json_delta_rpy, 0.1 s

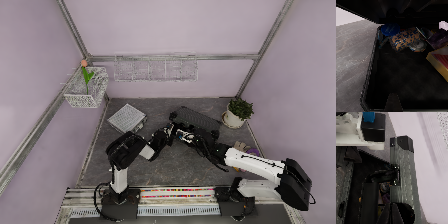R 297 -69 191, 83 33 -45, 55 -35 76, 3. L 364 25 63, 78 -49 -38, -53 -85 0, 0. Camera -118 56 879, 63 -1 -78, -2 -100 0

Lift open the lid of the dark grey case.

{"right": {"position": {"x": 6.0, "y": -3.3, "z": 8.8}, "rotation": {"roll": 0.5, "pitch": 0.7, "yaw": -0.1}, "grip": 0.00}}
